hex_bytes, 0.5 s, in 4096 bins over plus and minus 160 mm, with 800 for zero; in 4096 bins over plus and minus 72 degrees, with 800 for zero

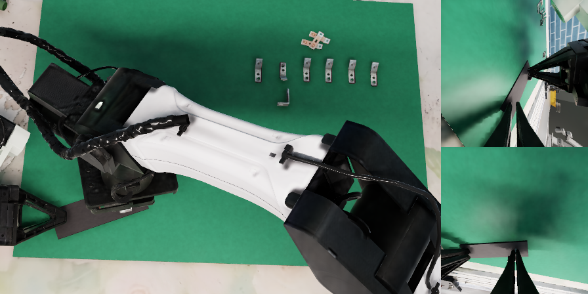R -52 831 219, -4 100 -6, 97 5 22, 1. L -142 835 192, 85 52 12, 53 -83 -17, 6. Camera 854, 7 94 32, 100 -7 0

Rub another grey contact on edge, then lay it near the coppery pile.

7A85A58338278017F9FFF8007FF7FF800800800EC0
